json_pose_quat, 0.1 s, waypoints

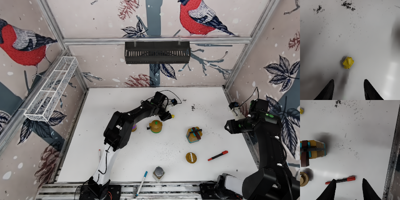R 265 -374 190, 41 8 -91, 17 -99 -2, 40. L 437 -74 56, 26 -58 -77, -91 -41 0, 47. Camera -119 49 883, 64 0 -77, -1 -100 -1
{"right": {"position": [0.265, -0.374, 0.190], "rotation": [0.026, -0.973, -0.081, -0.213], "gripper": 0.040}, "left": {"position": [0.437, -0.074, 0.056], "rotation": [0.183, 0.790, -0.512, 0.283], "gripper": 0.047}}

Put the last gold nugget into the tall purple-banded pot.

{"right": {"position": [0.265, -0.375, 0.190], "rotation": [0.020, -0.973, -0.081, -0.213]}, "left": {"position": [0.438, -0.077, 0.056], "rotation": [0.185, 0.788, -0.513, 0.287], "gripper": 0.046}}
